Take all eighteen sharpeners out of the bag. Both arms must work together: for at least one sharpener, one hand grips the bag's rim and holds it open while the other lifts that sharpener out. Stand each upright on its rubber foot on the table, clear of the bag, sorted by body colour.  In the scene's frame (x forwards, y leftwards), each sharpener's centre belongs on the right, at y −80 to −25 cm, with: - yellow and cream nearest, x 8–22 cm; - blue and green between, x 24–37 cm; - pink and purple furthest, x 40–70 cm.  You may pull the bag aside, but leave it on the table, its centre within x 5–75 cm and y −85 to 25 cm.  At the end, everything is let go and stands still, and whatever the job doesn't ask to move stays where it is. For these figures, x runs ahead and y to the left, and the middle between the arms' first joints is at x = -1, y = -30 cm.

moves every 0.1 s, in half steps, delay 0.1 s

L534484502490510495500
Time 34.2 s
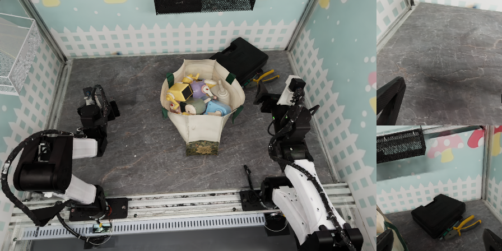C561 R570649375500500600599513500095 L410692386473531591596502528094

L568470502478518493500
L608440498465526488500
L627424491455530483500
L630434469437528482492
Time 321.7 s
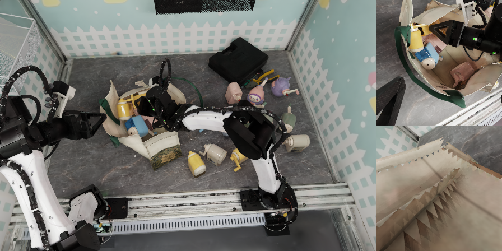C561 R451687381433546558571564530035 L430643340550553568586461467094

R497434514547526519500
R503444522533522514500
R508452531523520511500
R510462531518518509500
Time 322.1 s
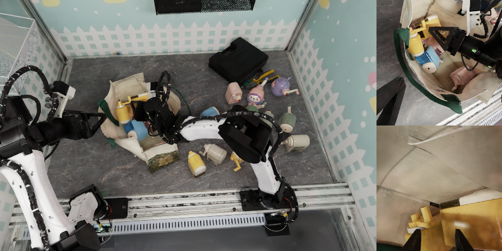C561 R449683379434532568569562537035 L430643340550553568586461467094

R510466529516516509500
R509470527516516507500
R509474523514514507500
R507480518510510507500
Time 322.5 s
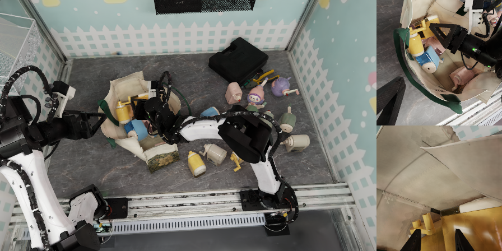C561 R450681380436528571569562537035 L430643340550553568586461467094

R503484512506506504500
R502488506
R500494504
R498496502
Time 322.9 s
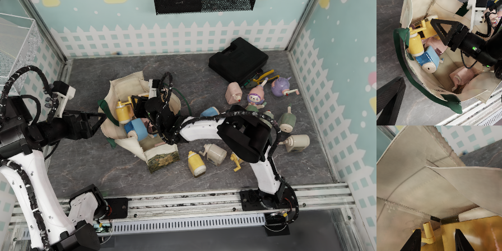C561 R450679382438525575569562537035 L430643340550553568586461467094

R498496502
hold
hold
hold
hold
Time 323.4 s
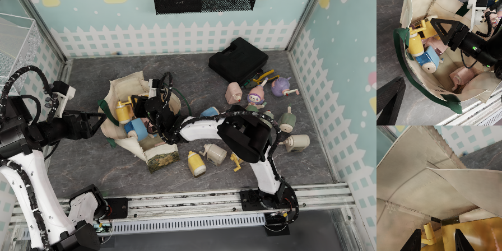C561 R450679382438524575569562537035 L430643340550553568586461467094

hold
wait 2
R500504500
R496496492495496490500
R491488483491492481500
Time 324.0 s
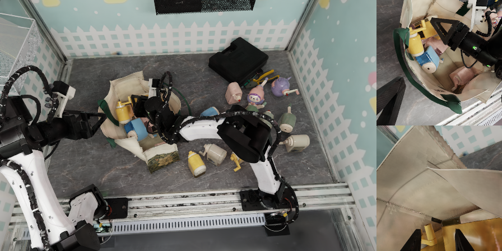C561 R450679382439525575570562537035 L430643340550553568586461467094

R477478489484486467505
R464468494478482459505
R471458488473476448505
R489474481466474436500
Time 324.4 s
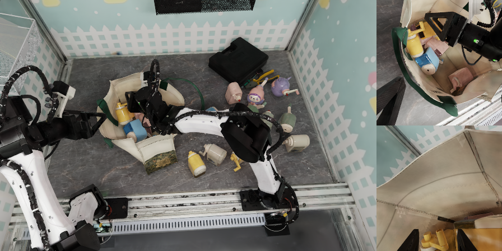C561 R444673383438536569574556537040 L430643340550553568586461467094

R529502454462474426500
R560518431464474420500
R574536424478482425500
R566534430494488436500
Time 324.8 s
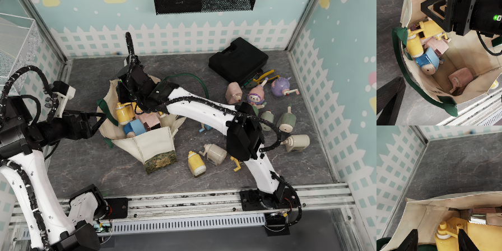C561 R443664379443560556582540541042 L430643340550553568586461467094

R542544460501492452500
R519538489502494466500
R512518509503498480500
R511504513505502488500
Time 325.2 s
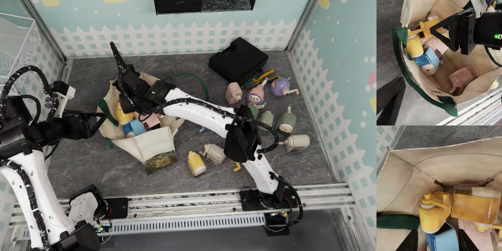C561 R446672372454573550586522546042 L430643340550553568586461467094

R520490509504504494500
R515478511506504498500
R513474511506504500500
R513474511506504500500
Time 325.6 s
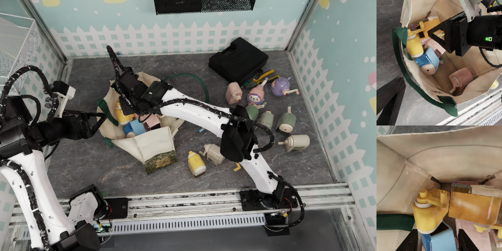C561 R446675372457576549587519546042 L430643340550553568586461467094

R511474511506504502500
R510476507
R506478504
R502480500
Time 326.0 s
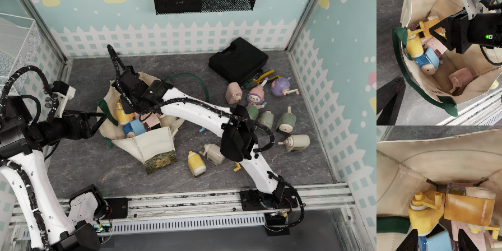C561 R448674373459575551588517545042 L430643340550553568586461467094

R502480498
R502480498
R502484498
R500492498
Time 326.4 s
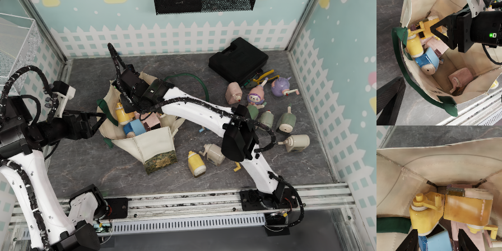C561 R448672373458574552587518545042 L430643340550553568586461467094

R498504500
R498514500
R498514500
R498514500
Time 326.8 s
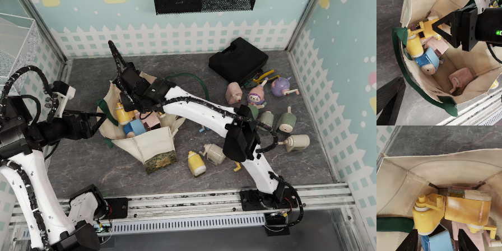C561 R448670373457573553587519545042 L430643340550553568586461467094

R498510500
R498510500
R498510500
R498510500
R498508500
R498508500
R487528515
R474548531
R466564540
R461570544
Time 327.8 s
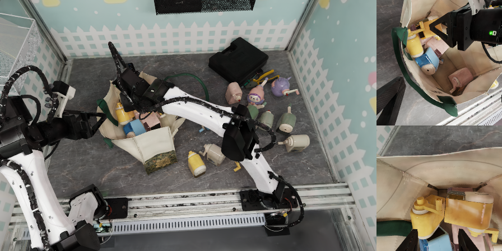C561 R447674375458574553588518545042 L430643340550553568586461467094

R464554536
R464532530
R467516524
R471518520
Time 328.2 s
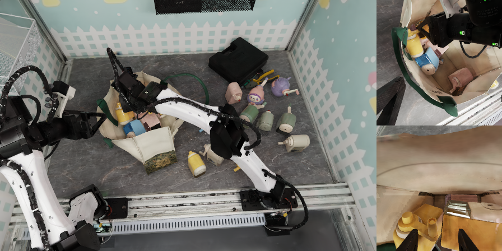C561 R443683381459574553588517544042 L430643340550553568586461467094

R481524513
R488524505
R492522500494498498460
R492520500494498498460
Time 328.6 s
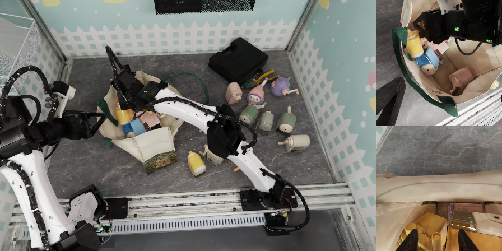C561 R441683384458573554588518544032 L430643340550553568586461467094

R494522498494498496479
R496522498494498496492
R496522498494498498492
R498520498496498498492
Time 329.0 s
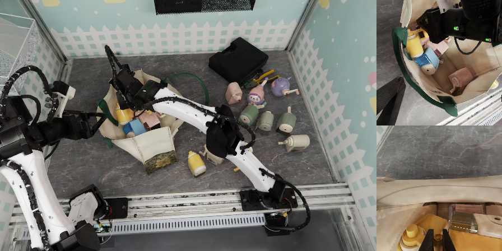C561 R440683384458573554588518544009 L430643340551553568586461467094

R498520498
R498520498
R498520498
R498518498
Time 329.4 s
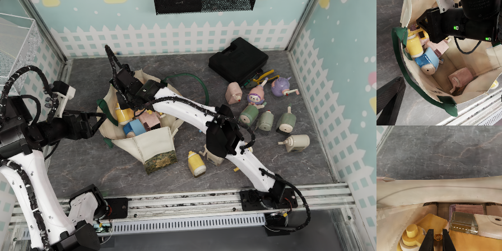C561 R440683384457573553587518545009 L430643340551553568586461467094

R500518498
R500516498
R500518496
R500516498
R500516498
R500516496
R502516496
R502514496
R504514496
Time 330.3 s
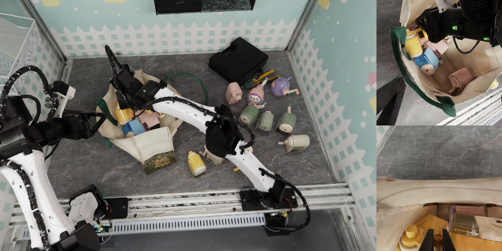C561 R440683385457572554587519545009 L430643340551553568586461467094

R506514494496500496492
R506514494496500496492
R506512494496500496492
R506512494496500496492
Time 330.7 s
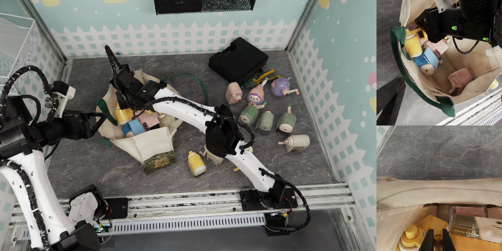C561 R439684385456572554587519545009 L430643340551553568586461467094

R506512492496500496492
R513496487496500496492
R521482481496500496492
R532456474494500496492
R544428466494500498492
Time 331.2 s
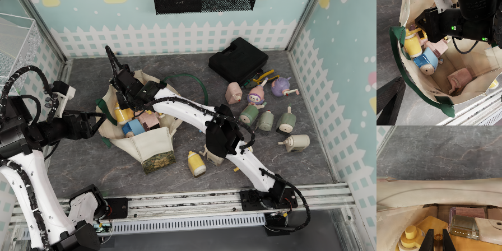C561 R439684385456572554587519545009 L430643340551553568586461467094

R557390453494498500492
R571354440494494502492
R580316436497492510492
R578282438503492518492
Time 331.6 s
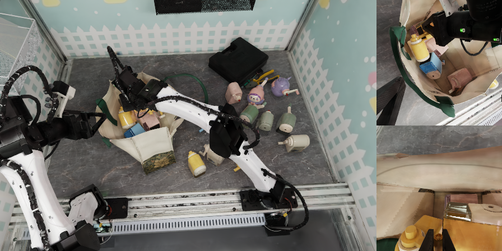C561 R445683380460578547587517546009 L430643340551553568586461467094

R577258440508492529492
R577246444512492535492
R587250443514492537492
R595264441514492535492
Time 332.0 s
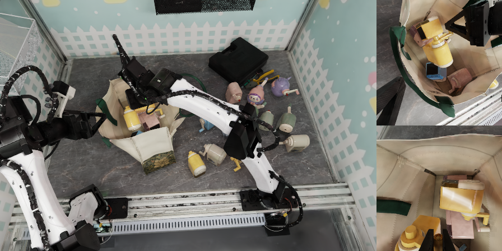C561 R454666370456580541585521548009 L430643340551553568586461467094

R578310458514494529492
R555350477515496525492
R533384490515498521492
R522398493515500519492
